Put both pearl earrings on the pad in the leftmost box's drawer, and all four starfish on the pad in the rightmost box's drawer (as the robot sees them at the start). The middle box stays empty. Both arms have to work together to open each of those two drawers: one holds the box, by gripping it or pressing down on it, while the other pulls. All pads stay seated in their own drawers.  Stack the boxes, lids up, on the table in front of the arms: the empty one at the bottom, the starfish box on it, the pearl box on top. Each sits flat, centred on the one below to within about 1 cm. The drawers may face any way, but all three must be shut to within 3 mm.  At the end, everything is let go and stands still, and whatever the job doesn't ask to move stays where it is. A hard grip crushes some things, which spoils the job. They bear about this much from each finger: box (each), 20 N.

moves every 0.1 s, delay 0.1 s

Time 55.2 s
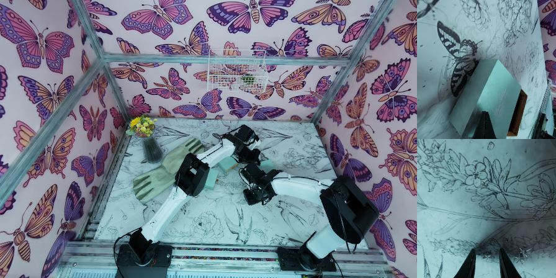C550 R548710339493599515594501535012 L564700379572568489558431456000

R500500499499500500489 L498508500
R500500499500500500492 L498507500
R500500500500500500492 L498507500
R500500500500500500492 L498507500
L498507500
L498507500
R500492499 L498507500
R500484498 L498508500
R501468497 L498507500
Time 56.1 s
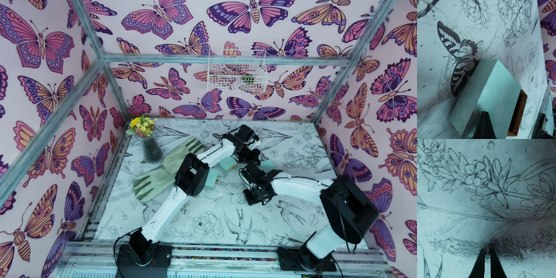C550 R549710338494599514594500535010 L564700379572568489558431456000

R499452499 L498507500
R509446498503505503492 L498507500
R522451493503511502492 L498507500
R548470488501522501492 L498507500
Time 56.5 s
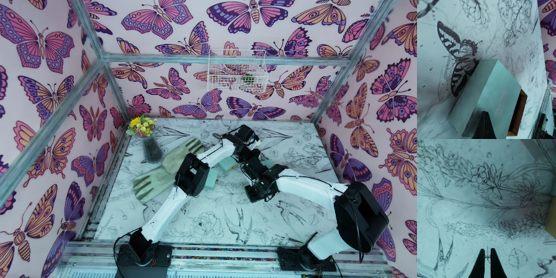C550 R550697337493598516594501533010 L564700379572568489558431456000

R566484489500532500492 L498507500
R561495514499538499492 L498507500
R545497539499539499492 L498507500
R520497564503533501492 L498507500
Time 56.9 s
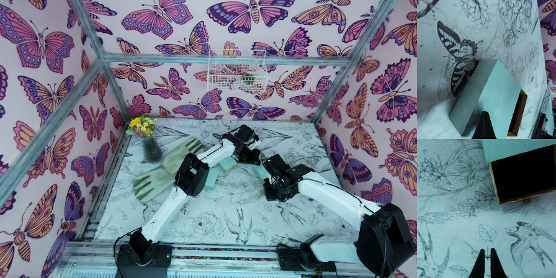C550 R569694338500599514600500497010 L564700379572568489558431456000

R505495578507527502492 L498507500
R499502561508518502492 L498507500
R499510542507512502492 L498507500
R502514520504507501492 L498507500
